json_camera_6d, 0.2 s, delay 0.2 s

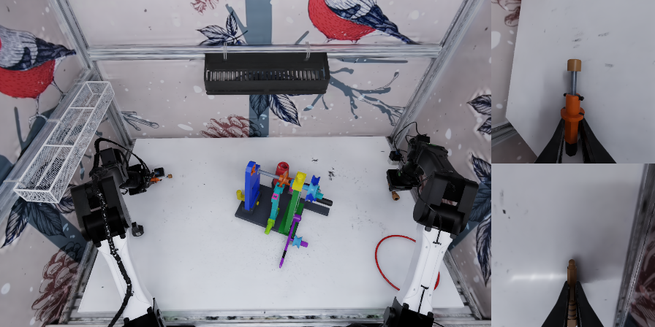R 548 93 1049, 0 51 86, 100 1 -1, 10. L -363 63 1074, 31 7 95, 23 96 -14, 21. Camera 876, 0 -65 -76
{"right": {"position": [0.548, 0.093, 1.049], "rotation": [0.015, -0.858, 0.514, 1.000, 0.013, -0.007], "gripper": 0.010}, "left": {"position": [-0.363, 0.063, 1.074], "rotation": [0.922, -0.258, -0.288, 0.225, 0.964, -0.143], "gripper": 0.021}}

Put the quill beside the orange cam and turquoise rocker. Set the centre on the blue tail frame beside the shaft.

{"right": {"position": [0.548, 0.072, 1.021], "rotation": [0.015, -0.857, 0.516, 1.000, 0.014, -0.006], "gripper": 0.005}, "left": {"position": [-0.361, 0.042, 1.047], "rotation": [0.920, -0.260, -0.292, 0.226, 0.963, -0.147], "gripper": 0.015}}
